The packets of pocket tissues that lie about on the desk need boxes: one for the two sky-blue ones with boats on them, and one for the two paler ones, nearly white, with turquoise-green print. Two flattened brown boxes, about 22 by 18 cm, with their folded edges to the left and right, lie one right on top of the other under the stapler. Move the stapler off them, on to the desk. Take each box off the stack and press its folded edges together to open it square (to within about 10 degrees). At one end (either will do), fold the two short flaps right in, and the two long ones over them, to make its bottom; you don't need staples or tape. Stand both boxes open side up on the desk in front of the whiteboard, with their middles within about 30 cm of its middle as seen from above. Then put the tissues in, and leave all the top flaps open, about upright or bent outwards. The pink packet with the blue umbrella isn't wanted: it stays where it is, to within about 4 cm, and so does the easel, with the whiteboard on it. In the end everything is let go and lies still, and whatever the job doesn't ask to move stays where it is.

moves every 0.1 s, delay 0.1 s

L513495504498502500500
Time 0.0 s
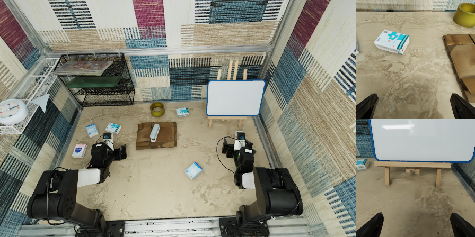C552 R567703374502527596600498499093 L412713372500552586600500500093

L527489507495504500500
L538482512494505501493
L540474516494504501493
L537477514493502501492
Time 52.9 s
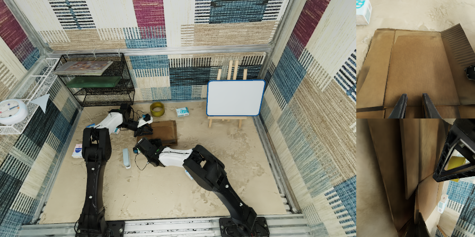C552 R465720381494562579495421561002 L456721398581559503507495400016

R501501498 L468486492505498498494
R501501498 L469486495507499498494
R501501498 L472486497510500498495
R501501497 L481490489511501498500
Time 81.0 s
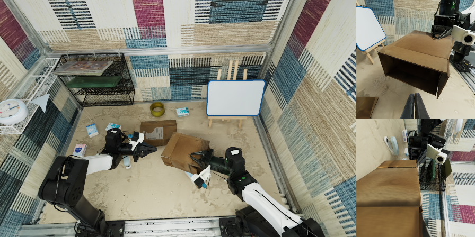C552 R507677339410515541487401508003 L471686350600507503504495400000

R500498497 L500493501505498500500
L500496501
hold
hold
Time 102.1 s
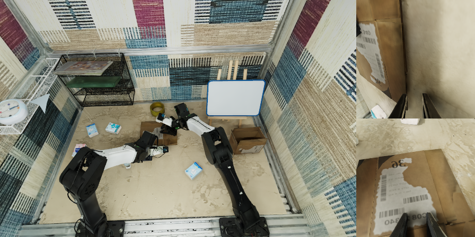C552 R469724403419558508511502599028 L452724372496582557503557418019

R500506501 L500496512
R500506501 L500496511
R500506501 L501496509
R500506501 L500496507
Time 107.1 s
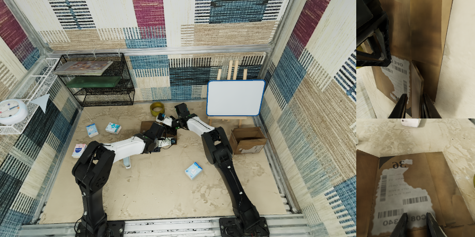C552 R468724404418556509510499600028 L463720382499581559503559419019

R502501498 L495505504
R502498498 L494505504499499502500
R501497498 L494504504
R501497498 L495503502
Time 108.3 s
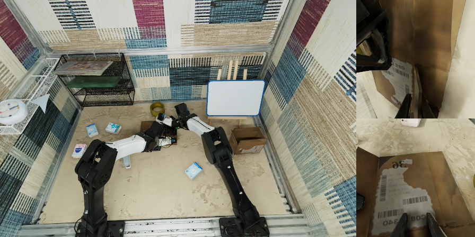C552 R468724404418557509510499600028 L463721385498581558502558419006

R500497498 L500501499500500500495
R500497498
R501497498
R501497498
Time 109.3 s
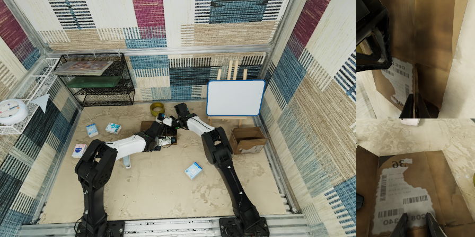C552 R469724404419558509510499599028 L463721385498581559503559419002

R499497499 L499501499
R498498499 L499501499
R499498499 L498501499
R499498499 L498501500
R499498499 L498501500
R499498499 L498501499
R499498499 L499501499
R499498499
R502489498499499501494 L498501499499500500504
R506481498499499501494 L498501500
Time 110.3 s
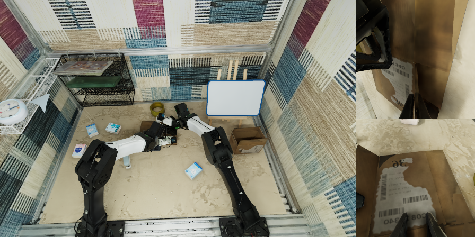C552 R469724404419558509511500599027 L463721385498581559503559419002

R514480499500499502488
R522480502503500503491 L500501498
R528481505504500504490 L500501498
R530481507505500504494 L500501498
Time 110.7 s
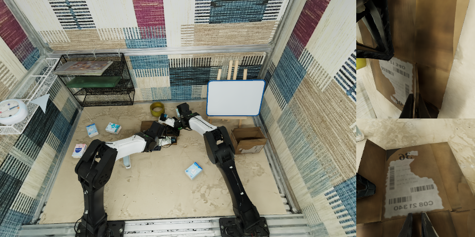C552 R474724401421560505511505599013 L463721385498581559503559419002

R528480512509500505494 L500501498
R527478514511500505495 L500501498
R519482504512500505500 L500501498
R510486493513499505500 L500501498
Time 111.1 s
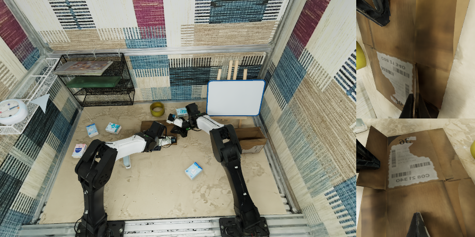C552 R485724400421561506513507599000 L463721385498581559503559419002

R503494491510499504500 L499502497498500501500
R500501497507499503500 L498503495
R496500505506499503500 L499496495497500502500
R496499505505499503500 L499489494497500502500
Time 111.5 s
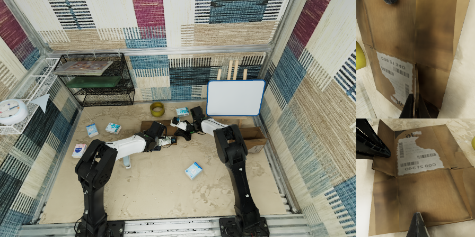C552 R489725396420559508513504599000 L463721385498581559503559419002

R496498505505499502500 L501478499501499502500
R497497506505500501500 L502468504505499500500
R497497507505500501500 L505459508513498499500
R498495507505500501500 L508450511521497498500
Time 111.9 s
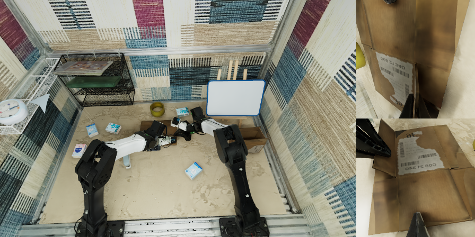C552 R489724395419558507512504599000 L463720384497582558502558418002

R498494508505500500500 L512445511526497497500
R499493508505500500500 L515444512529497496500
R500493508505501500500 L519446512530497495500
R500492508505501500500 L522446513532497493500
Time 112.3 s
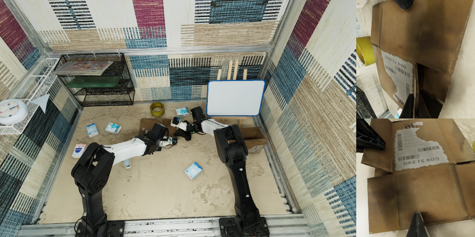C552 R489724395419558507512504599000 L464715384493573568499568427002

R501491508505501500500 L526446513532497491500
R502490508505501500500 L530445513533498489500
R504489508505500501500 L534445513533499487500
R504488508506500501500 L537447514533500485500
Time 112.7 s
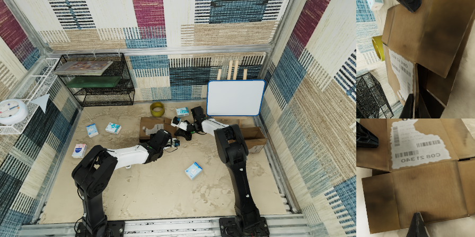C552 R490724395419558507512505599000 L465712383489561578495578438002

R504488508506500501500 L539451514532501484500
R503487508506499501500 L539458513531501484500
R502486509507499502500 L534468510527501486500
R499482510508498504500 L529477507524500488500
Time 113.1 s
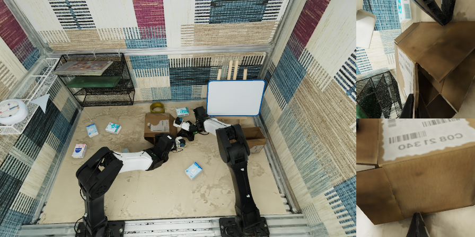C552 R494725394421561507514508599000 L474705384492540591497591459002

R496480511509498505500 L524483505520501490500
R495480511509498505500 L521487503516501492500
R494480511509498505500 L517489502513502493500
R494480511509498505500 L515493501509502495500
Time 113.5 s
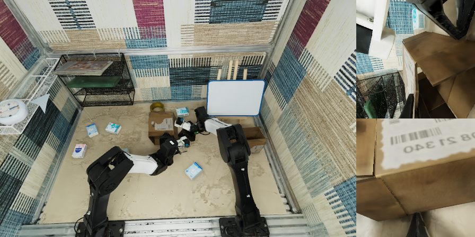C552 R495725394421561506514508599000 L479704385493527596499596473002

R494480511509498505500 L513496500506502496500
R494480511509498505500 L512498499504503497500
R494480511509499505500 L512501498503503498500
R495481510508499505500 L512502498502503498500
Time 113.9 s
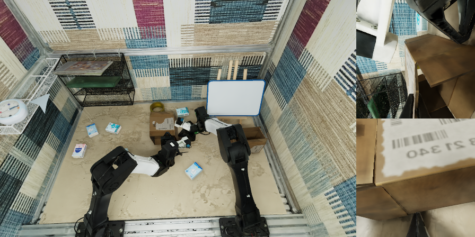C552 R495725394421561506514507599000 L480704385493523597498597477002

R495482510508499505500 L512502498502503497500
R495482510507499504500 L511502498501503497500
R495483508506499504500 L511502498501503497500
R496487506505499503500 L511502498501504497500
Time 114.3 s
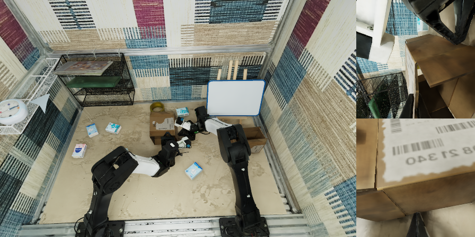C552 R495724395420560508513504599000 L481704385493522597498598478002

R497491505503499502500 L511502498501504497500
R498496503 L510501498501503497500
R499498502 L509501498500503498500
R499499502 L508501499500503499500
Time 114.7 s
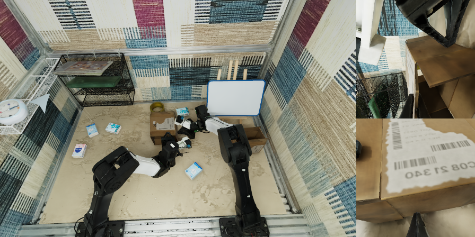C552 R494721397419558510513501599000 L481704385493520598499598479002

L507501499
L505501500
R498502499 L504501500
R498503498 L503501500
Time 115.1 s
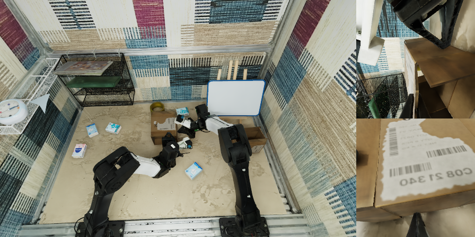C552 R495720397419558510513500599000 L482704385494520598500598480002

R498503499 L503501500
R498503499 L502501500
R498503499 L502501500
R498503499
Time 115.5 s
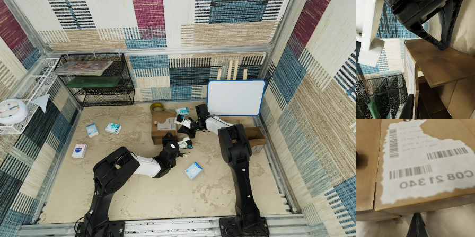C552 R495720397419558510513500599000 L483704385495520598500598480002

R498504498
R499503498
R499503498
R499503499
R496503498 L503501500
R494503498 L506501500
R495503498 L506501500
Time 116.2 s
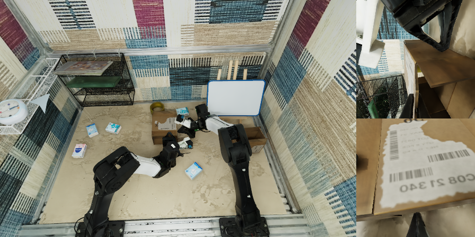C552 R495720398419558510513500599000 L484704385496520598500598480002

R495503498 L502501500
R495503498
R496503498
R495503498
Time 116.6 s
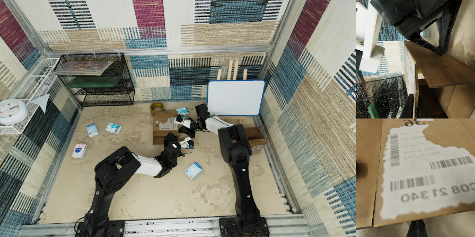C552 R494720398419558510513500599000 L485704385496521598500598479002

R495503498
R496503498 L500502500500499500539
R496503498 L500503500500499500539
R499504499 L497499501501498499523
R509505503498502499500 L491486505504495496500
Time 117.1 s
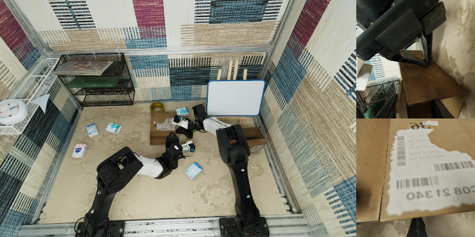C552 R490719396418557509510499600000 L487709383500525597495597475040

R513505505498503499500 L489478493505494495500
R510505503498503499500 L489474479506493495500
R519497495 L484470471504494492500
R527491486 L479461471503494489500
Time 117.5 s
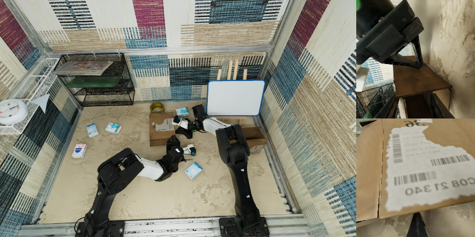C552 R491720396418557509511499599000 L489712378503528596492596472040

R527487476504503496507 L467451486500494481495
R521475473512504494507 L460449496497495475495
R512466476522505491509 L458456499493498473493
R505464483529507489506 L456464501490499473500
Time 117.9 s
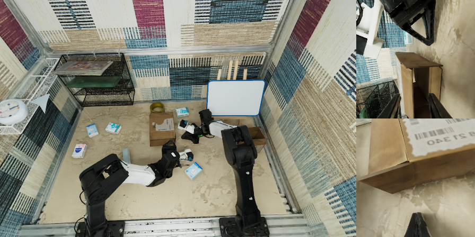C552 R500722388421561511516502599004 L484705370509535593501594465035

R502470484531508487507 L459470499489501474494
R503476486530510486505 L463473496488503474500
R504478489530512486508 L465474496488504474495
R505477492530513486505 L465474497488505474500
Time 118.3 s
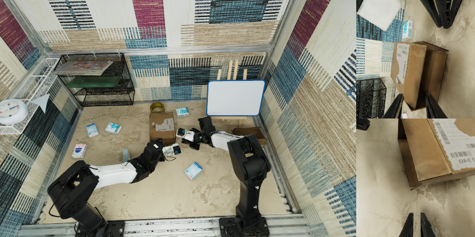C552 R501716378430565529518478596014 L473699369521546586519585450028

R502476496530514487507 L466474498488505475494
R499475498531514487505 L467475498488506475495
R495476502531515487508 L469475498488507475494
R493477503531516487506 L470476499488508476500
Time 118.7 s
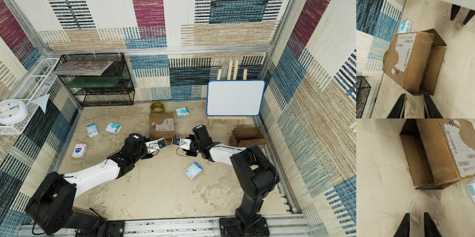C552 R499714372442565548520454586023 L462696368537554576533569435021

R490477507531516488508 L471474501489508476494
R489476509531517488505 L473468504491509475500
R487476511532517488507 L474463507493509475494
R486481510531517488505 L474464508493509475500
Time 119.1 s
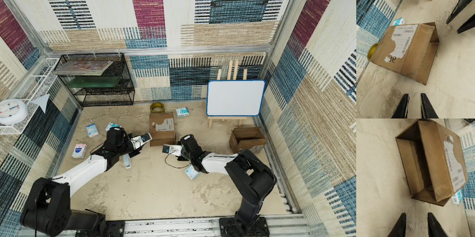C552 R491711371454557568519432571032 L452695368554557562542546421013

R486486509530517487508 L474470508492510477500
R486481511530518488505 L473475507491510477500
R483473513532518490507 L472476506491510478500
R482468514532517491505 L471475505492511479500
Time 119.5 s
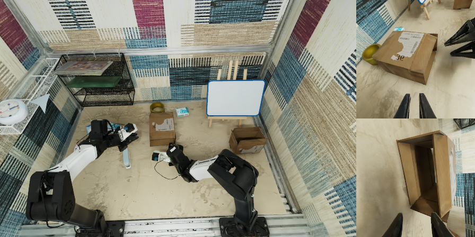C552 R483714370468546583511415552041 L443690372571550549545522413011

R492469512525515495500 L480478501497508486500
R495471510523514495506 L481479499498508487495
R497473509521514496505 L482481498498507489495
R493477508520512496500 L480482503498506489495
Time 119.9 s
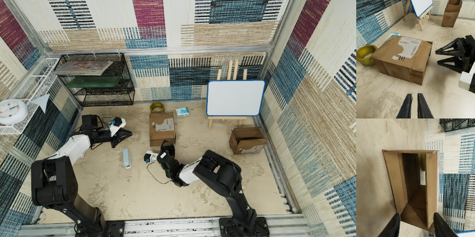C552 R477711373479530593507405532049 L437687373583541538540504408004

R495480503516510497500 L480485502499503493500
R498480503514509497505 L487488497501502496500
R498479503513509498505 L492489496504501499500
R497481503513509499500 L492489499506499501500
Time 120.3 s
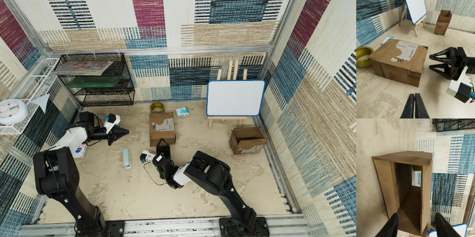C552 R474709375485519597502402520053 L434685374589535531535494407000

R496484501512508499500 L491490502506498502500
R497485499511508498500 L490491503506498503500
R497485499511508498500 L490491503506498503500
R500484499509507500500 L491491503506498503500
